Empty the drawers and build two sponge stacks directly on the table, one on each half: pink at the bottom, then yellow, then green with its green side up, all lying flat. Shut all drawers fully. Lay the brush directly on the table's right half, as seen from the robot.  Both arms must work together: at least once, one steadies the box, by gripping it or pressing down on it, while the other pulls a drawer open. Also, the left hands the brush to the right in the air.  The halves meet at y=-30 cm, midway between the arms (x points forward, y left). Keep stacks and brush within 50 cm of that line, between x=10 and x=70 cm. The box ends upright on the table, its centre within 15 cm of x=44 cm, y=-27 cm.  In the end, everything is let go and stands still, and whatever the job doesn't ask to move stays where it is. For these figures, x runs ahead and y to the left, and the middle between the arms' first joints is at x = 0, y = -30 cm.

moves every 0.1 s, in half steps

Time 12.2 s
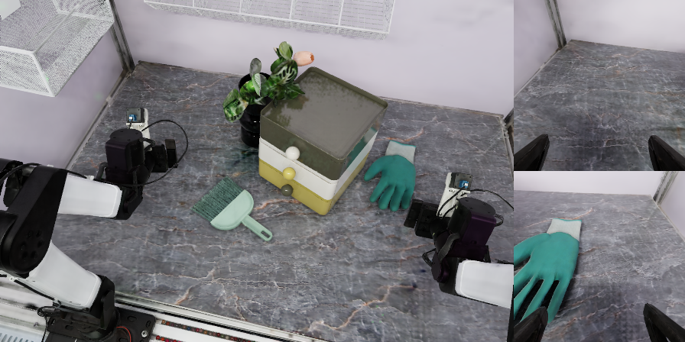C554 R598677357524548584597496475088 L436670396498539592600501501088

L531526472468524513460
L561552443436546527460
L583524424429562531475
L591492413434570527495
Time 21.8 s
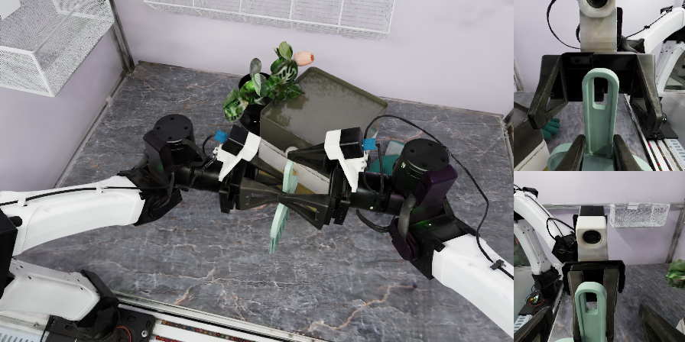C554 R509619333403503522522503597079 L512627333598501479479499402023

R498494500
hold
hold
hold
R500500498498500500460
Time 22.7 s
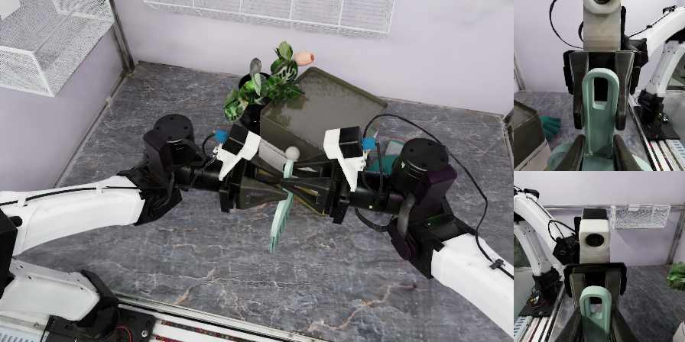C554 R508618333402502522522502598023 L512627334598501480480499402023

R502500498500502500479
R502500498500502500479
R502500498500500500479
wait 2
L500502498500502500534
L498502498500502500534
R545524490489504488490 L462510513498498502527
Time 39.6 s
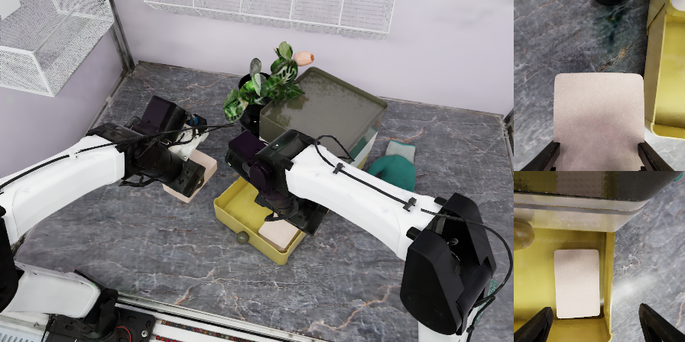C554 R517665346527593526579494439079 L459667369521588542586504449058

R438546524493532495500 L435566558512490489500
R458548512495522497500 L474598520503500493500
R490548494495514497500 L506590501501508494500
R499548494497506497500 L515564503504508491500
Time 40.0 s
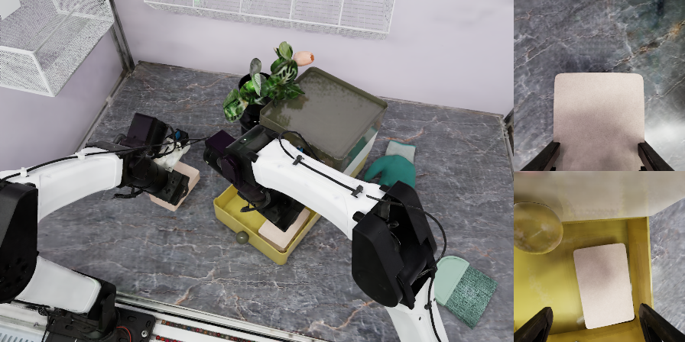C554 R510672350530593522571494430079 L451683370517590539588503453058

R510554490495504495500 L516538509510506490500
R521560483492502492500 L513536505508506492500
R519546483492502492500 L511526502505504493500
R513530487492502494500 L511514502503504493500
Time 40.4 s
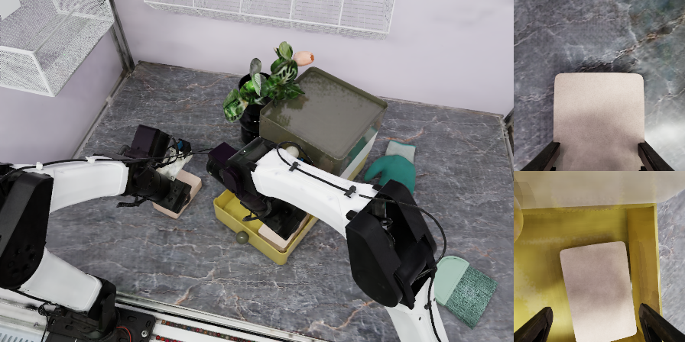C554 R511679349531593520571491430079 L451689370518590539588503453058

R506514492 L512500508506504492500
R506514490495500497500 L512498506506504492500
R508512490495500495500 L511498504505504493500
R510512490495500495500 L510500500503504493500
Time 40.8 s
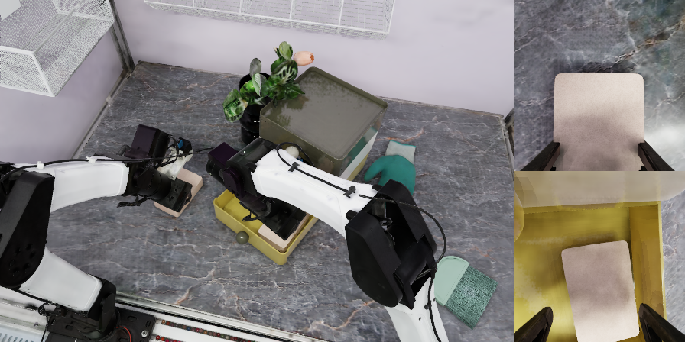C554 R511679349531593521571492430079 L452689371520589540588502452058

R510510490495500495500 L508500498503504495500
R508510490495500495500 L506500499
R506508492
R505504495 L502496502
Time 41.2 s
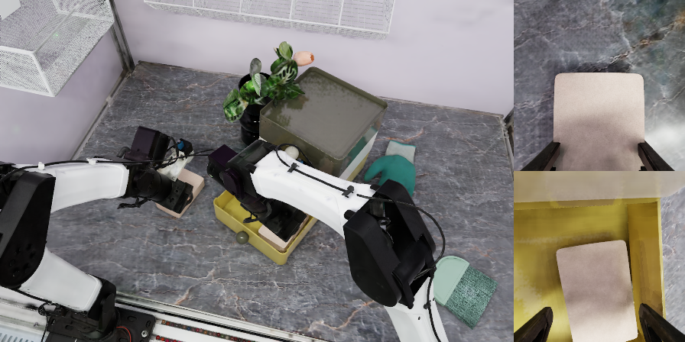C554 R512680348532593519571490430079 L453690370522589540587501451058

R505502495
R503500497
hold
hold
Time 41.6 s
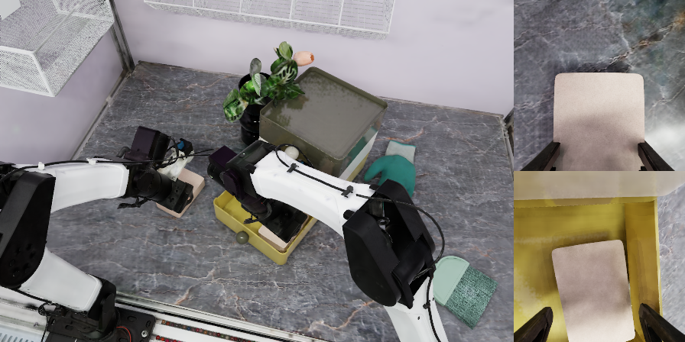C554 R512680348533593519571489430079 L453689371522589541587501451058

hold
hold
R498498500500496500500 L498498500500500500522
R498498500500490498500 L500498500500500500522
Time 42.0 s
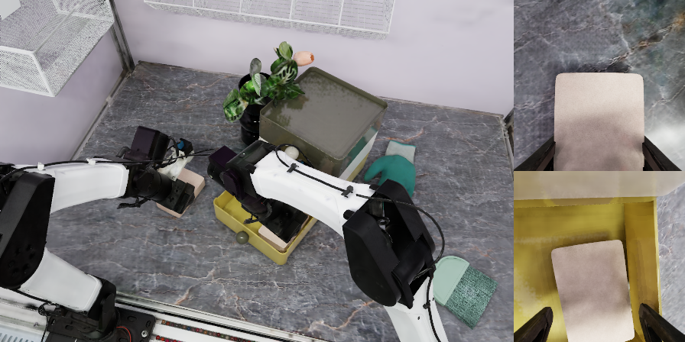C554 R512680347533593518571489431079 L453689371522589541587501451072

R498508500497490497500 L500500500500500500514
R498518498497492495500
R496528501496494493500 L495488487492500502500
R496534499494496493500 L490476476487500505500
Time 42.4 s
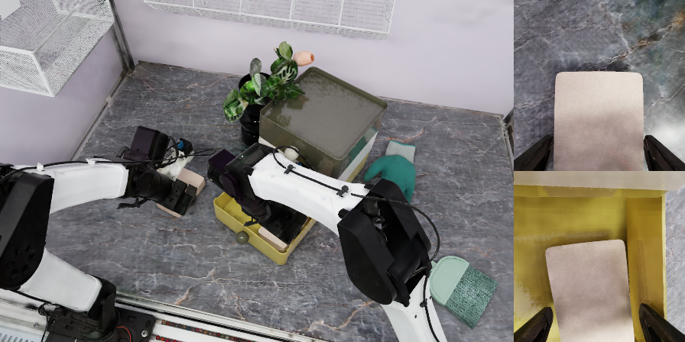C554 R513684347535592516572484433079 L452689370522589540587501451079

R494528501497496495500 L489448472485498506500
R491518504 L493424477484498504500
R491508504502496500500 L504404507496498501500
R489504505 L513396532503498497500
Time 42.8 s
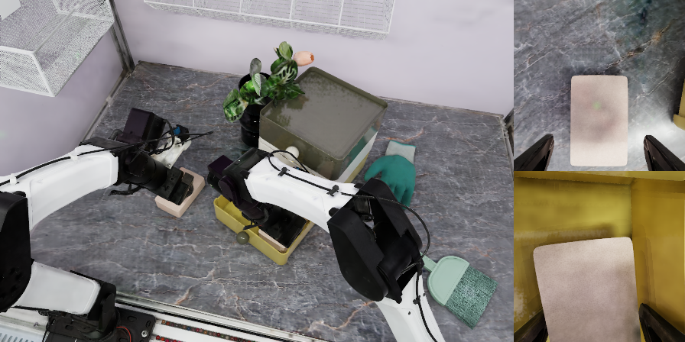C554 R513687347537592514572481433079 L453675371521589540587501451079

R489502505 L512434524
R491502504 L504470507
R491502504 L498502490490498502500
R491502504 L497508488490498502500
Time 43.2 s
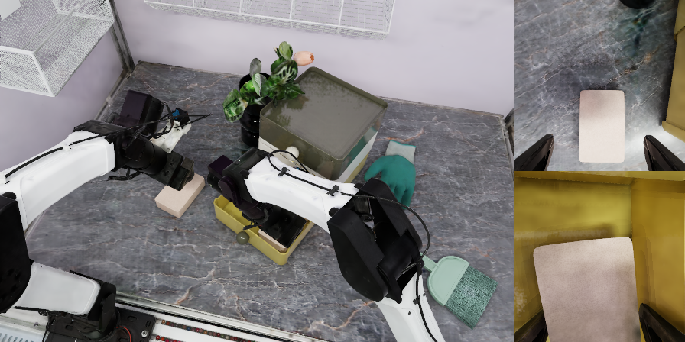C554 R513687347537592514572481433079 L453669374522588542587502451079

R491502504 L501504494494498501500
R491502504 L501502496
R491502504
R491502504
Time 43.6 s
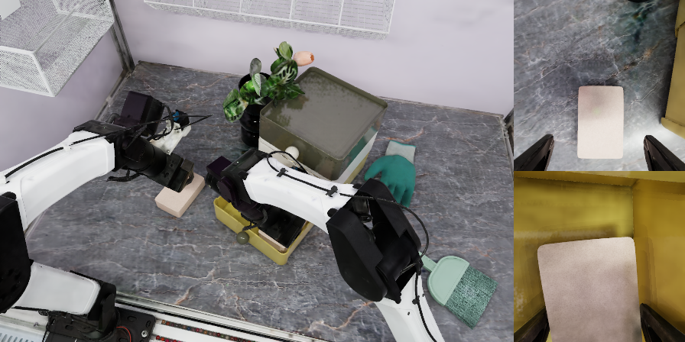C554 R513687347538591516573481434079 L453669372522589540587501451079

R493502504
R496502501 L501500504
hold
hold
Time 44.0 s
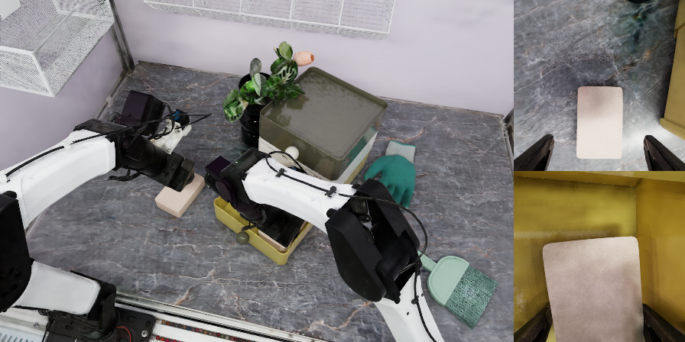C554 R512687347538591516573481434079 L454669373522589540587501451079

hold
hold
hold
R498502498498500500475 L498500502500500500481
R500504498498500500475 L500500502500500500481
